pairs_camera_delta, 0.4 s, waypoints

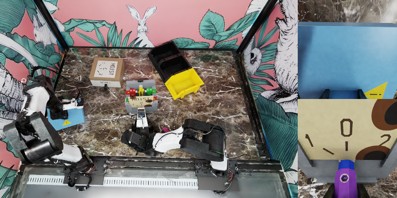R -35 85 873, -6 -67 74, 100 -5 3, 25. L -415 77 852, -3 46 89, 34 84 -42, 34. Camera 875, 0 -47 -88

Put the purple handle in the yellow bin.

R: position x=+0 y=+0 z=+0 grip=-25 | L: position x=+3 y=+19 z=+16 rotation rx=+0.1 ry=+2.1 rz=+0.5 grip=-34
